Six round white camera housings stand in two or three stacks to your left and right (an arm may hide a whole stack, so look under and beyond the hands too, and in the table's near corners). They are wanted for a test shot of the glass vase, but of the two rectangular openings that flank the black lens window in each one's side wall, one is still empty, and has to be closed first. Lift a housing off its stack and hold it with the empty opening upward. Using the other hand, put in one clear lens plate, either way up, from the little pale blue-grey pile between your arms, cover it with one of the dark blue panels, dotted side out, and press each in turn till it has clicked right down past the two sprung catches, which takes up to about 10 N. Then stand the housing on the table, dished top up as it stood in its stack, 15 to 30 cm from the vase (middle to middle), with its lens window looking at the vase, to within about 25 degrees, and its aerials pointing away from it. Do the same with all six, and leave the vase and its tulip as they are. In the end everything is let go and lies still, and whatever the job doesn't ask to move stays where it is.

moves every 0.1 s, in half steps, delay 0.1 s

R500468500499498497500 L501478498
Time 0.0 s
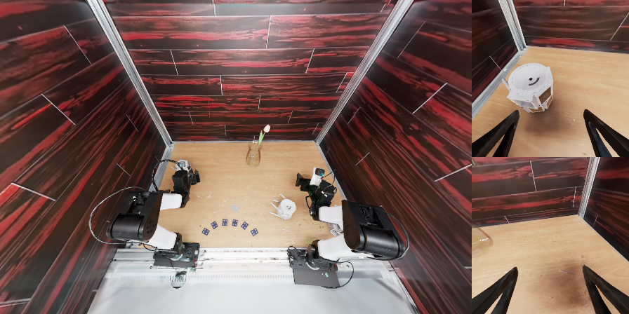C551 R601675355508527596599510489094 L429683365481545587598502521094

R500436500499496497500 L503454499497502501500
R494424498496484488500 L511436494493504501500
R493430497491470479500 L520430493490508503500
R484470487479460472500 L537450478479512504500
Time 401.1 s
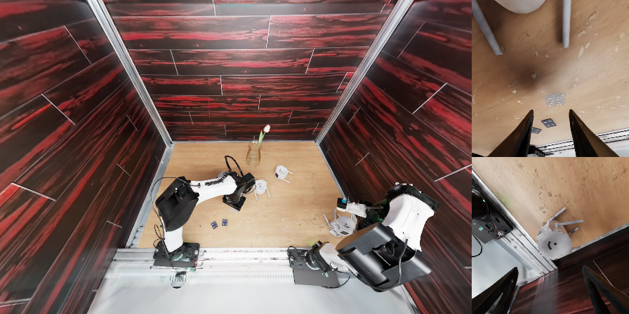C551 R628664289499600499555501583094 L498694316496600496590502456052

L508494506507476492500
L508496506507482494500
L508498506507486494500
L508502506507488494500
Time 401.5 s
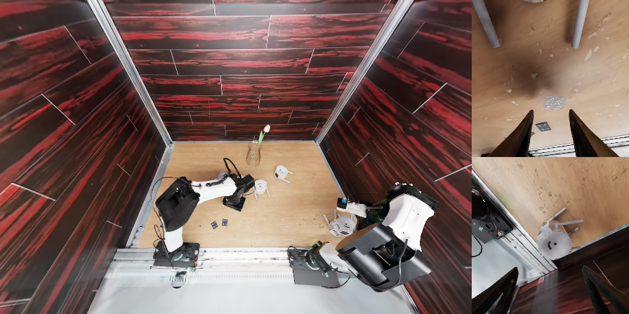C551 R628664289499600499555501583094 L498696316497600497593501463052

L505504504506490496500
L506500507504492495500
L506494507504492495500
L504492506503494497500
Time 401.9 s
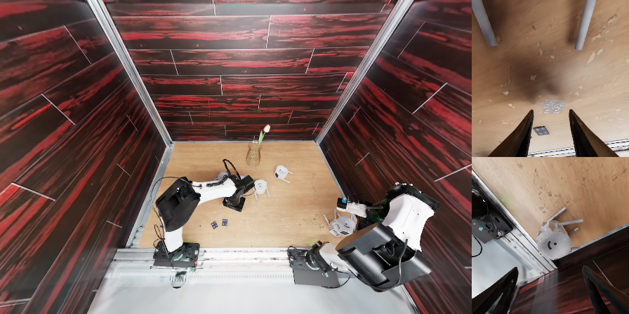C551 R628664289499600499555501583094 L498697316499600497594500466052

L503494503503494499500
L503492503
L503492503
L500492504
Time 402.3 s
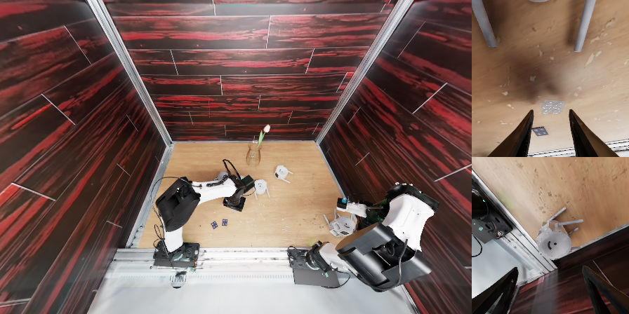C551 R628664289499600499555501583094 L499697316499600497594500467052

L501494503
L501494503
L501494503
L501494503
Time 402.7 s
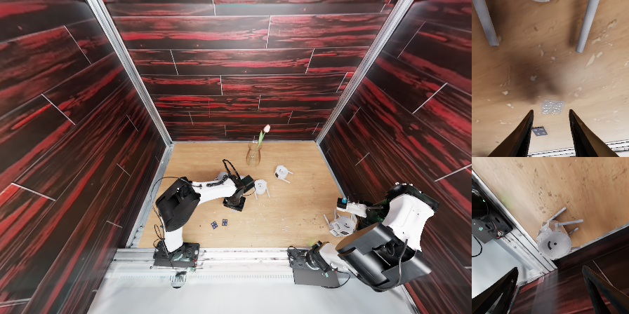C551 R628664289499600499555501583094 L499697316499600497595500468052

L501494503
L501494503
L501494503
L501494503
L501496503
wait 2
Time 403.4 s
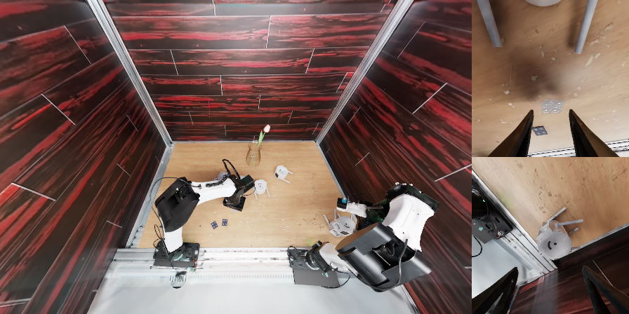C551 R628664289499600499555501583094 L499697316499600498595500468052

hold
R506516507500494500500 L499502497
R513532512500488500500 L498506495
R515546515500482500500 L496508490501502498500
R515552515500480500500 L495512487
R514544514501484498500 L493516486
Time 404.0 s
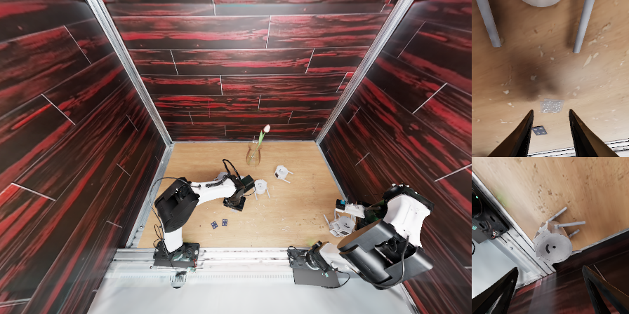C551 R629670290498600499551502586094 L498697316500600499595500468052

R511538511503488497500 L493518491
R508534507503494497500 L496518494
R506532507 L495518496
R504534506 L497516497
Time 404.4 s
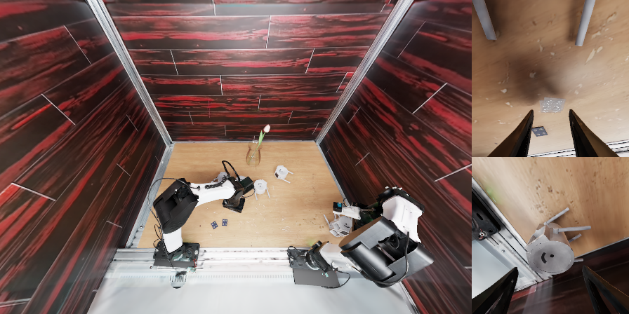C551 R630676290499600499548501588094 L498698315500600499595499467052

R504536506 L495518496
R502528505 L495516496
R502524505 L493516495
R502522505 L494518493
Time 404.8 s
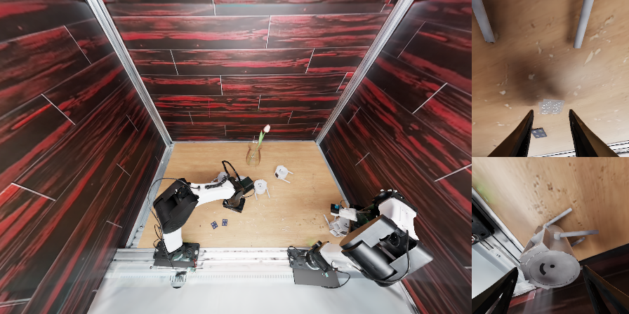C551 R630680290500600499548501588094 L499698315501600500595499467052

R499524502 L492518493
R497520501 L493516495
R499518502 L497512497
R499518502 L500508500
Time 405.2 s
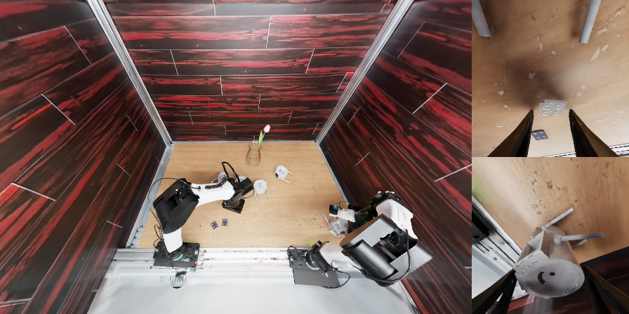C551 R630683290500600500548500588094 L498699315501600499595499467052

R497520501 L500508500
R496520500 L498508499
R497516501 L498508499
R498510504 L497508497
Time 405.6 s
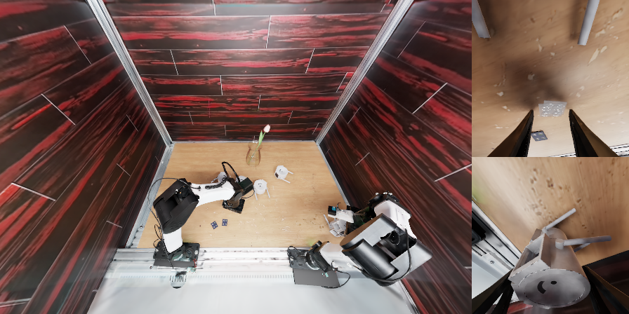C551 R630685290500600500548500588094 L498699315501600500595499467052

R498506504 L497508497
R497504503 L497508497
R497504501 L498506499
R496504500
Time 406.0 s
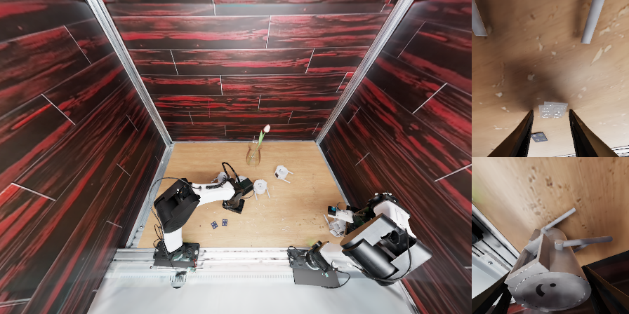C551 R630686290500600500548500588094 L498700315500600499595500468052

R496504500
R496502500
hold
hold
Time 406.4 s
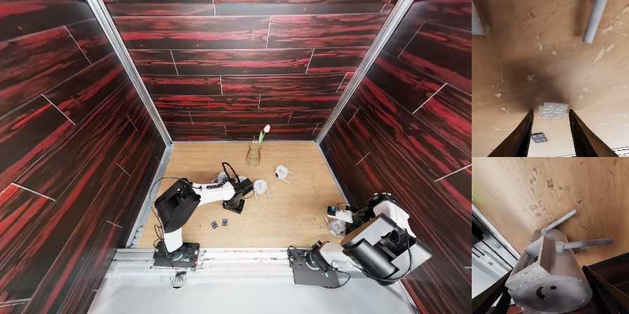C551 R630686290500600500547500588094 L498701315500600499595500468052

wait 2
R500500500500500500460 L500498500500502500472
R500500500500500500460 L500498500500502500472
R500500500500500500460 L500498500500502500486
R502500501500500500460 L500498500500500500493
